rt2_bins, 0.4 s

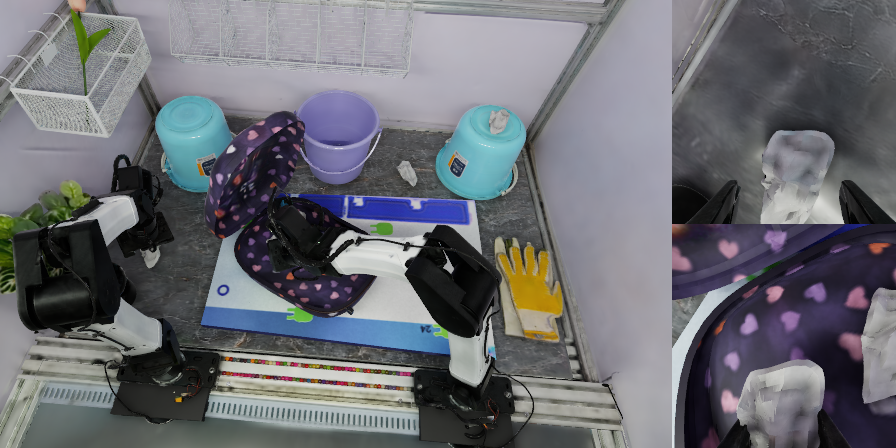R 263 109 68, 40 49 -77, 52 -82 -25, 39. L 267 431 44, 16 34 -93, 61 -77 -18, 63. Camera -154 -32 865, 53 2 -85, 7 -100 2

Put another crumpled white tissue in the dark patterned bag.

0 130 130 121 128 128 128 159 128 129 121 128 128 128 76
